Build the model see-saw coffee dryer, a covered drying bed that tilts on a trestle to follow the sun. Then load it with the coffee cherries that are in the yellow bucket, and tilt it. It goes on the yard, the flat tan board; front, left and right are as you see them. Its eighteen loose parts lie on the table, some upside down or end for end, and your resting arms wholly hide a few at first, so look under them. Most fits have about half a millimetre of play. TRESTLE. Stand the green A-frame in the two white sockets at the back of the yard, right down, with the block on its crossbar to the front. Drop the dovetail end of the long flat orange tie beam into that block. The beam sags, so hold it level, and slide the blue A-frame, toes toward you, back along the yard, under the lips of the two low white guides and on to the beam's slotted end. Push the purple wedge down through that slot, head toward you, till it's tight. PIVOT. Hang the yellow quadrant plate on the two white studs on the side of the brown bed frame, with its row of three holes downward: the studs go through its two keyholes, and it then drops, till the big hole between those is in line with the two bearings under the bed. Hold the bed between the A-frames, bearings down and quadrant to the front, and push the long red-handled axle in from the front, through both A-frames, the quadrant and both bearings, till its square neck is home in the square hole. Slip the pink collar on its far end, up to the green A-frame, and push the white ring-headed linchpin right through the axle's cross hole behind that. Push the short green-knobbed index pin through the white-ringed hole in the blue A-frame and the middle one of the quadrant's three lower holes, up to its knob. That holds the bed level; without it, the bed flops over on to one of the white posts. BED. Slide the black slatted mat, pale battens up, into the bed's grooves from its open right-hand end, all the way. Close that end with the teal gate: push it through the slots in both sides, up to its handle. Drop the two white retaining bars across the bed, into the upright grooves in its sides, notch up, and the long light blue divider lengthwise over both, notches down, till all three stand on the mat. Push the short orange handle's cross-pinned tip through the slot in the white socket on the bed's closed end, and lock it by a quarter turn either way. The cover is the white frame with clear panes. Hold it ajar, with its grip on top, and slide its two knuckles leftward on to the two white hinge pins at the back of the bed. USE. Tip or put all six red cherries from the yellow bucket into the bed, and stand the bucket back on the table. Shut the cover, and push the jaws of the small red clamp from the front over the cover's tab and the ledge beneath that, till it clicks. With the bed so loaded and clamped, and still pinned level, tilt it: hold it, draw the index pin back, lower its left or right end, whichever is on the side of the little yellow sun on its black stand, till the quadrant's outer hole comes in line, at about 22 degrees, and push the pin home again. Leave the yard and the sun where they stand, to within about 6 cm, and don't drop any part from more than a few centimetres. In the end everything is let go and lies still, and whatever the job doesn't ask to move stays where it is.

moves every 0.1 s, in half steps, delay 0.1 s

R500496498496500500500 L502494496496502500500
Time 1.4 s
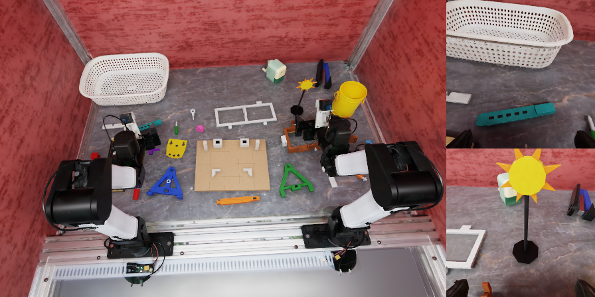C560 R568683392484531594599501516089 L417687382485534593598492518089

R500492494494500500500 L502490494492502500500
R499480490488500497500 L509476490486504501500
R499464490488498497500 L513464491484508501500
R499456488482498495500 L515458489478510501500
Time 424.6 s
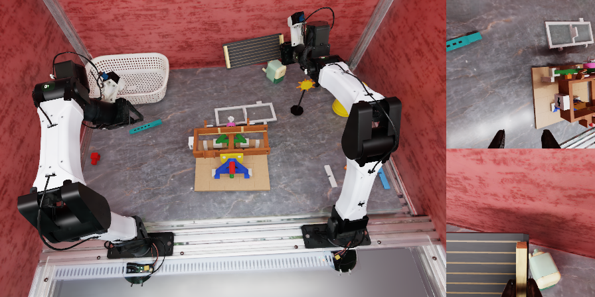C560 R545649441465542584593506535008 L430649362542582539590457493031

R556448465514470507492
R528444466514474505492
R500446470514478503492
R478458473512482501492
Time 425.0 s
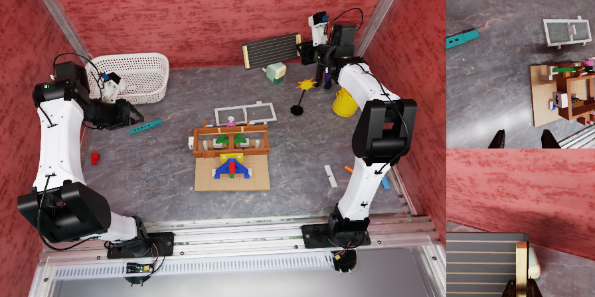C560 R558647441459538583591509541008 L431649361543581539589456493031

R467470474508484500492
R471474476506486498492
R475472477506488498492
R479472481506490498492
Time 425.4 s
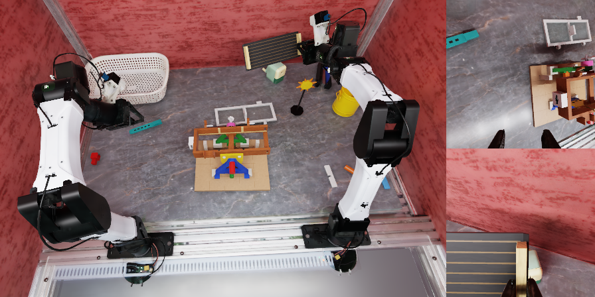C560 R557646439455536582589509545008 L431649361543581539589456493031

R489482485504494498492
R496496494
R502510500
R504514502
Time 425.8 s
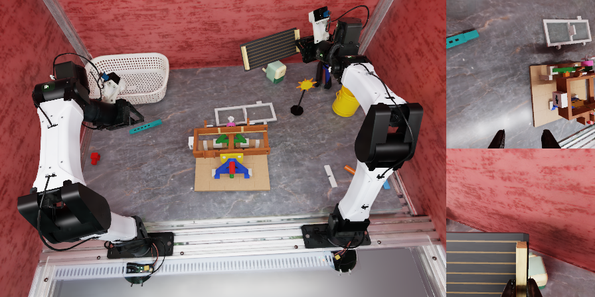C560 R555641437452533581587507549008 L431649361543581539589456493031

R504514502
R502512502
R502512502
R502510504
R502508504
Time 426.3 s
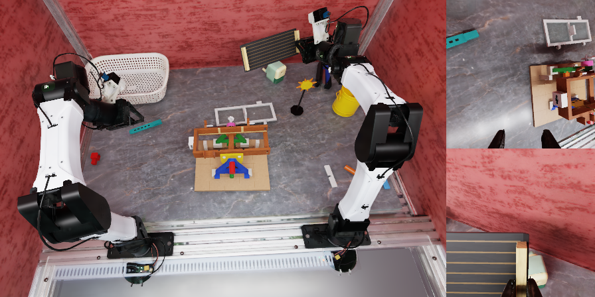C560 R555641437452534581587507549008 L431649361543581539589456493031

R502508504
R502508504
R502508504
R502506504
R502506504
R502506504
R502506504
R502504502
hold
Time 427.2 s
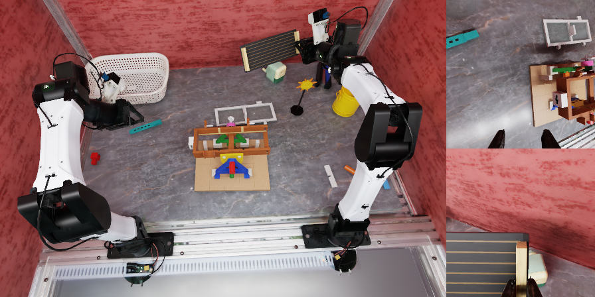C560 R555642437453535581587507548008 L431649361543581539589456493031

hold
R533486488504496502492
R565476478508494502492
R595466456510490503492
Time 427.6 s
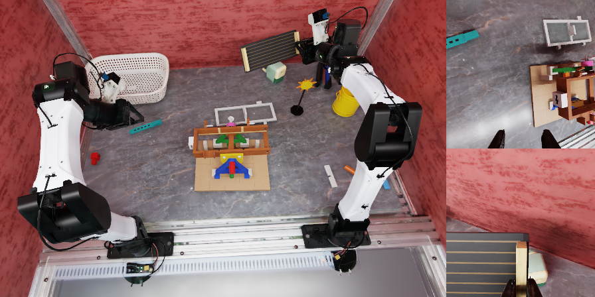C560 R556643437452535581587507548008 L431649361543581539589456493031

R616452437514488503492
R610432408516488499492
R595420387516488497492
R571438378506492494492
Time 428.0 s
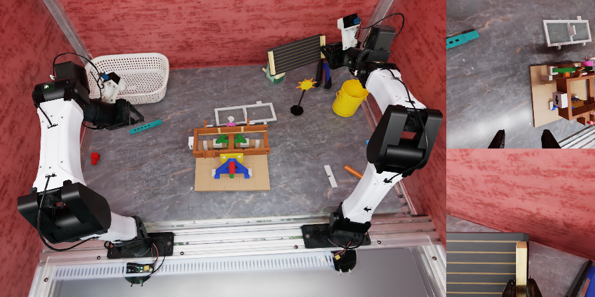C560 R578642430454533582588508546008 L431649361543581539589456493031

R555464379496498492492
R537504388480506493492
R524532393470512492492
R518552399460518494492
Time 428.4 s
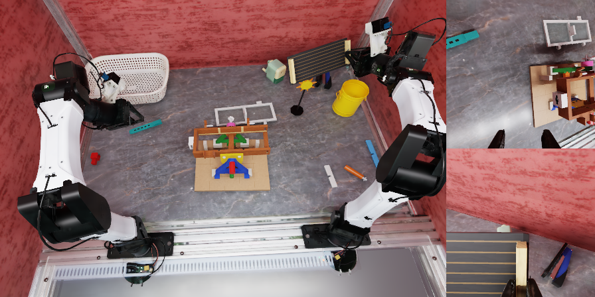C560 R590636415458536583590504543008 L431649361543581539589456493031

R518562401454524491492
R518568401453526489492
R516574399449526489492
R512576395447526489492
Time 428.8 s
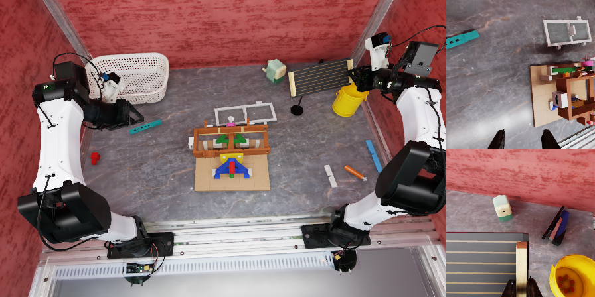C560 R592644402469554578594508532008 L431649361543581539589456493031

R508576390447524487492
R505574384445524485492
R497572382445522485492
R493566377443520483492
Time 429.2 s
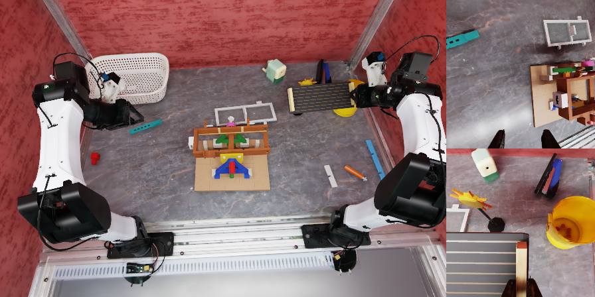C560 R594655389483574565598507518008 L431649361543581539589456493031

R493564373443520483492
R492558371443520483492
R488552371443520481492
R477540386453518483492
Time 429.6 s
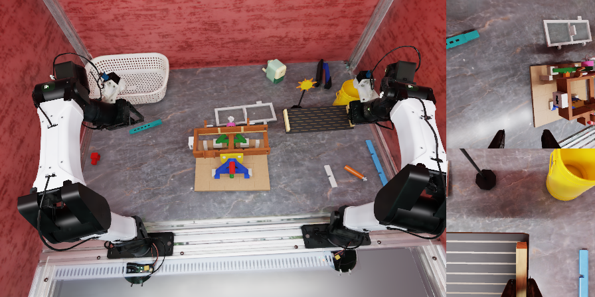C560 R593664374495590544600501510008 L431649361543581539589456493031

R470532402461516484493
R466520428475514488493
R467512450484512493493
R474506464490512497492
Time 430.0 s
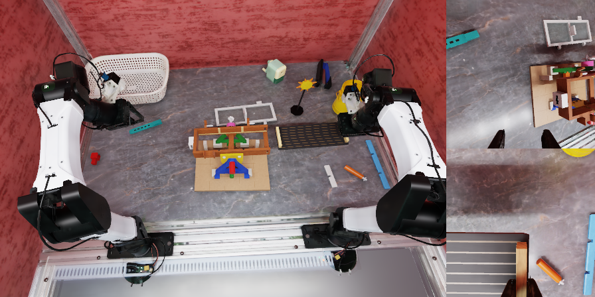C560 R587668364504596529600494507008 L431649361543581539589456493031

R480504471494510500493
R490502473494508500492
R495500476496506500493
R497500476496506500493
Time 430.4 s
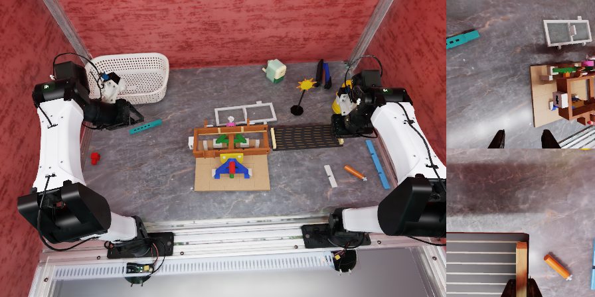C560 R584669363505596527600493505008 L431649361543581539589456493031

R497500478
R497500478
R499500478
R499500480
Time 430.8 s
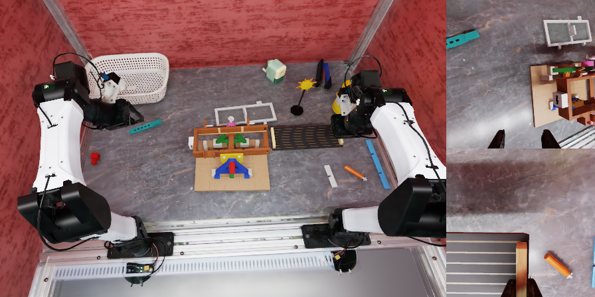C560 R584669362506596526600493503008 L431649361543581539589456493031

R499500486
R498502492
R500502498
R500502500
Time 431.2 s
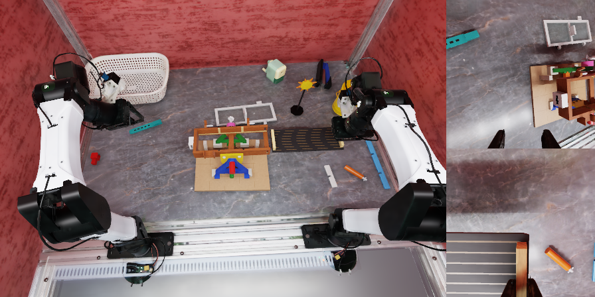C560 R583669360506597525600493502008 L431649361543581539589456493031

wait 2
R496500504
R492500504502498500492
R490500505
R488500507504498502492
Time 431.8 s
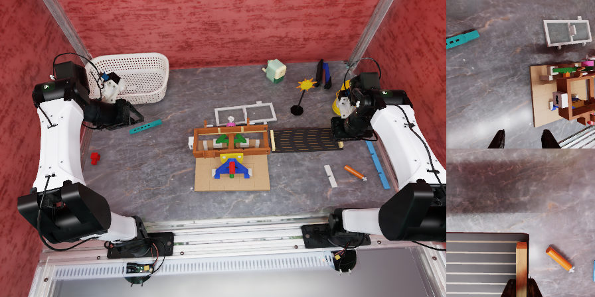C560 R583669359506597525600493503008 L431649361543581539589456493031

R492498508
R496498508
R498498508
R498496508
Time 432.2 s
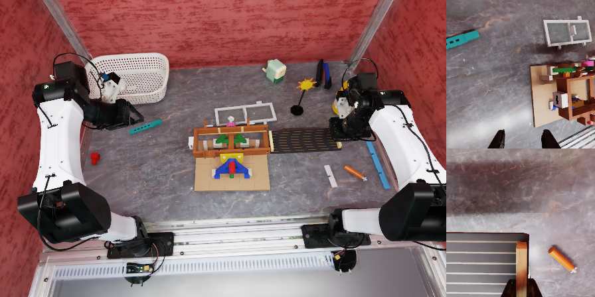C560 R582669359505597525600494504008 L431649361543581539589456493031

R498496508
R498496508
R498496506
R500498504
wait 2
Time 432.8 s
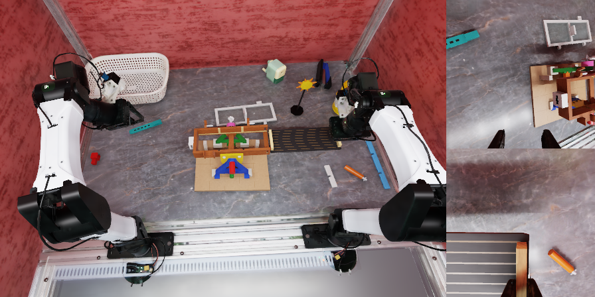C560 R582669360505596526600494503008 L431649361543581539589456493031

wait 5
R496500500
R492500500
R488500501
R486500501
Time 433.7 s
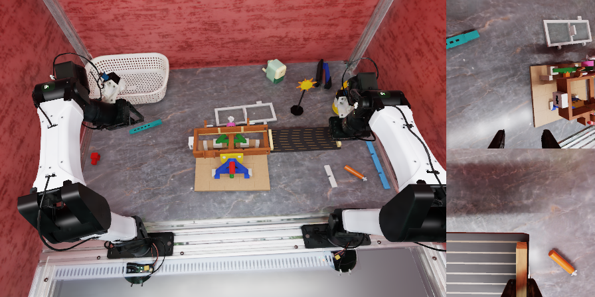C560 R581669360505596527600494503008 L431649361543581539589456493031

R486502501
R486502501500502502492
R484502501
R482502499
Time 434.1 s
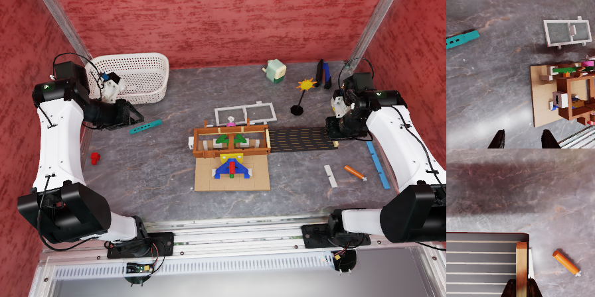C560 R579669360505596527600494504008 L431649361543581539589456493031

R484502501
R484502501
R484502501
R482502501
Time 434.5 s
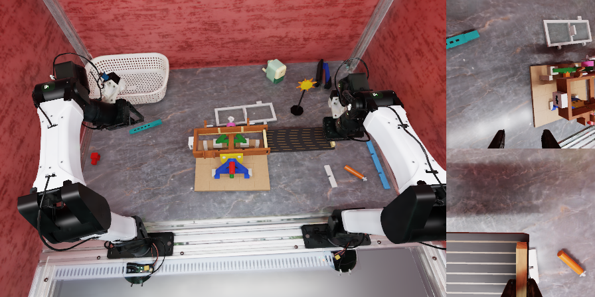C560 R577669360504596527600495504008 L431649361543581539589456493031

R482502501
R482502501
R480502501
R482502501
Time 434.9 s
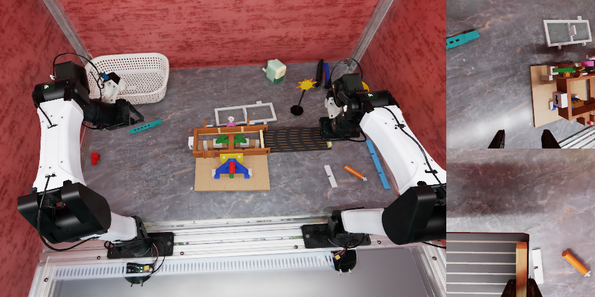C560 R574669360504596527600495504008 L431649361543581539589456493031

R482502501
R480504501
R478504503
R478504503
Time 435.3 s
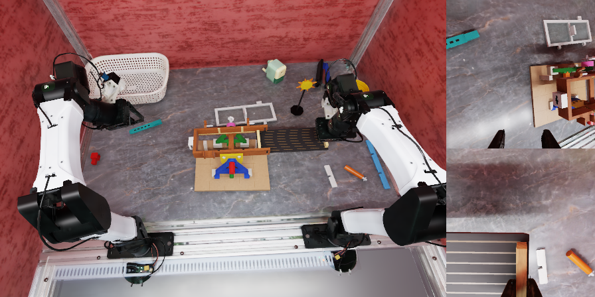C560 R571669360505596527600494504008 L431649361543581539589456493031

R480504503
R478504503
R476504503
R474506502
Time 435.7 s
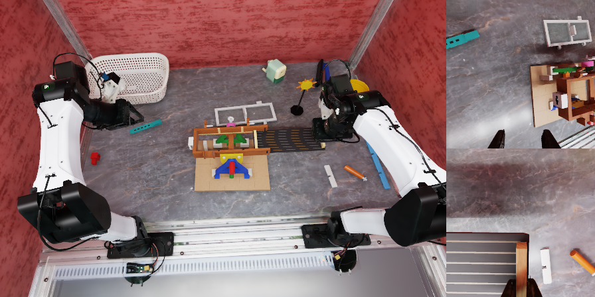C560 R569669360505596528600494503008 L431649361543581539589456493031

R474504504
R478504505
R478504505
R478502507
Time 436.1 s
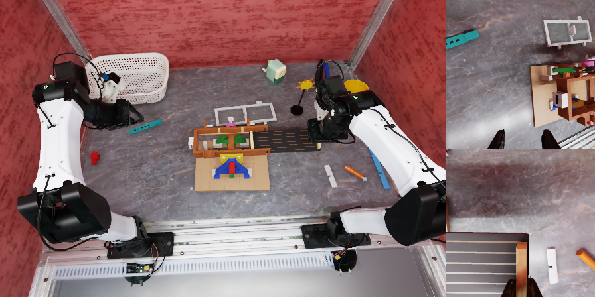C560 R566670359505596527600494503008 L431649361543581539589456493031

R476502507
R476500507
R478500507
R478498507
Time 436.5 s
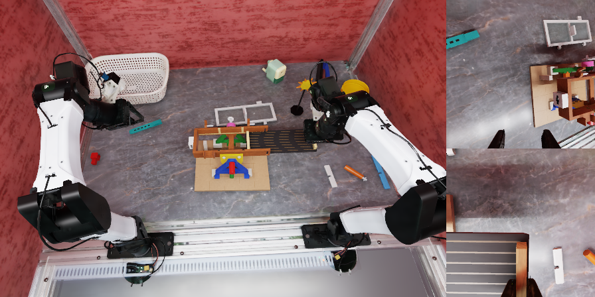C560 R563671359504596527600495503008 L431649361543581539589456493031

R478498507
R478496507
R478496507
R480496507
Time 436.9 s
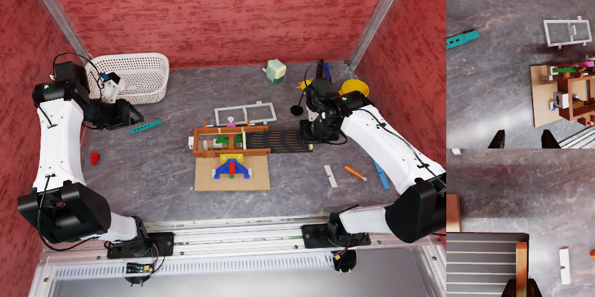C560 R560671359504596527600496503008 L431649361543581539589456493031

R478496507
R478496507
R478496507
R478496507
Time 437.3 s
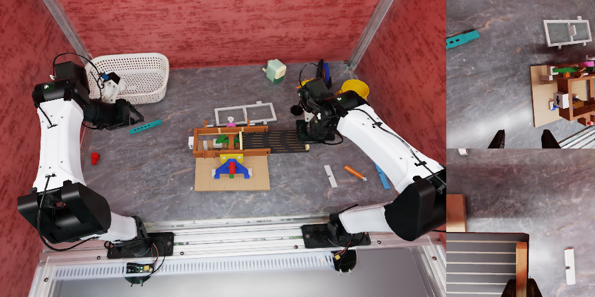C560 R557671359503596527600496503008 L431649361543581539589456493031

R480496507
R478496507
R478496507
R476496507
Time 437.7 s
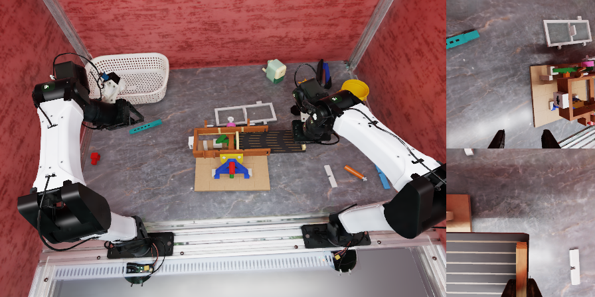C560 R555671359503596527600496503008 L431649361543581539589456493031

R476496505
R478496505
R480496505
R478496505
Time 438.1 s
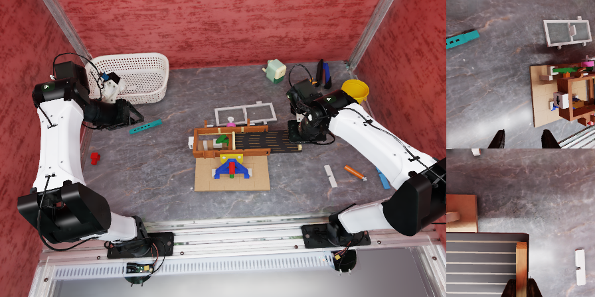C560 R552671359503596527600496503008 L431649361543581539589456493031

R478496505
R476496505
R478496505
R478496505
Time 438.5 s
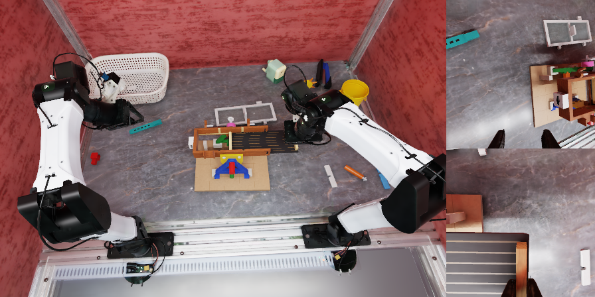C560 R549672359503596527600496503008 L431649361543581539589456493031

R478496505
R478496505
R478496505
R480496505
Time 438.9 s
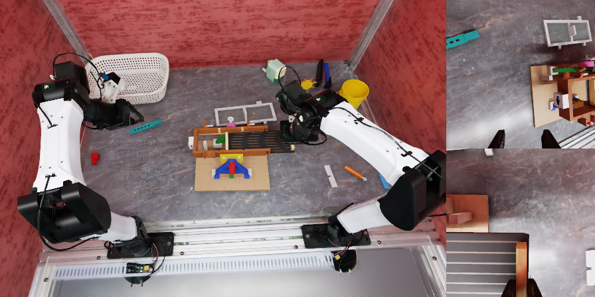C560 R546672359503596527600496503008 L431649361543581539589456493031

R480496505
R478496505
R476496505
R476496505
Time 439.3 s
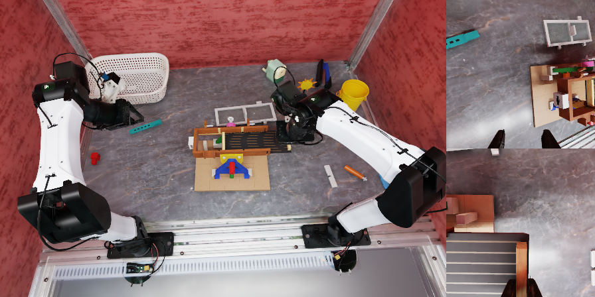C560 R543672359503596527600496503008 L431649361543581539589456493031

R480496503
R480498503
R480498503
R478498505
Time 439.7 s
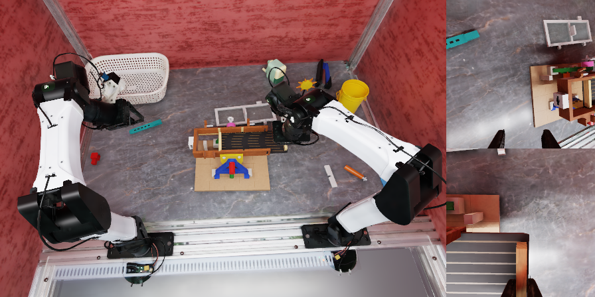C560 R541672359503596527600496503008 L431649361543581539589456493031

R476498505
R478498505
R478496505
R480496503
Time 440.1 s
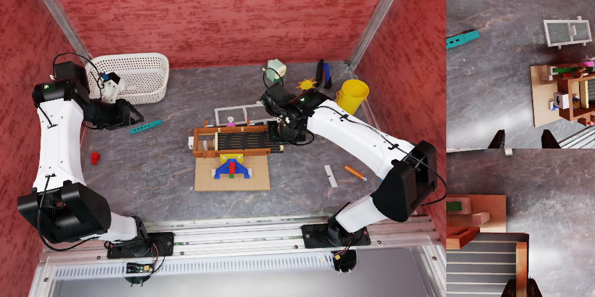C560 R538672359503596527600496503008 L431649361543581539589456493031

R478498503
R478498503
R478498505
R478498505
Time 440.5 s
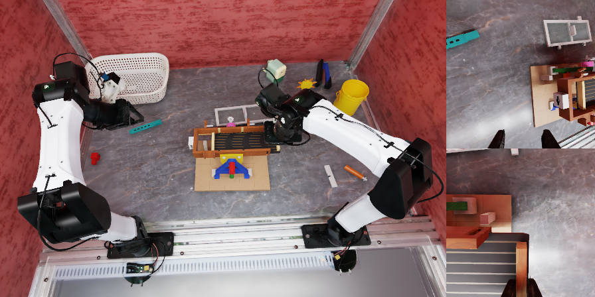C560 R535672359503596527600496503008 L431649361543581539589456493031

R478498505
R478498503
R478498503
R480498503
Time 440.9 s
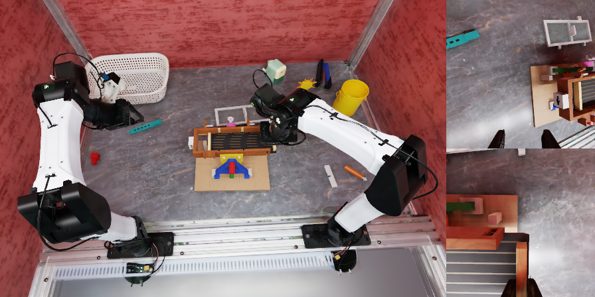C560 R532672359503596527600496503008 L431649361543581539589456493031

R480498503
R480498503
R478498505
R478498505
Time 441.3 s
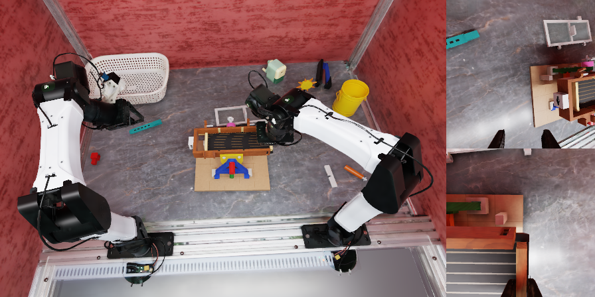C560 R529672359503596527600496503008 L431649361543581539589456493031

R478498503
R480498503
R478498503
R478500503
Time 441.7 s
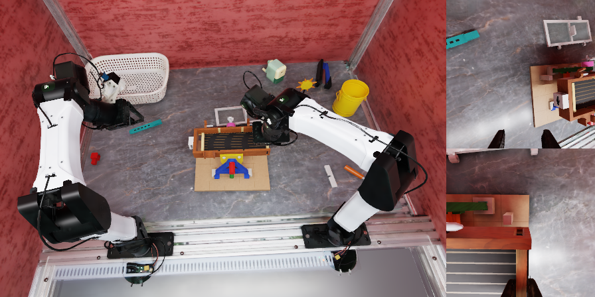C560 R526673359503596527600496503008 L431649361543581539589456493031

R476500505
R480500505
R480498503
R484500503
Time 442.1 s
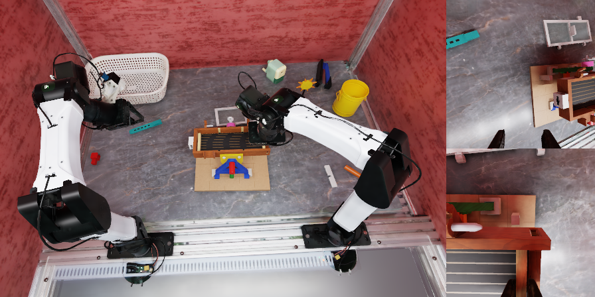C560 R524673359503596527600496503008 L431649361543581539589456493031

R484500503
R484500503
R484502503
R484502505
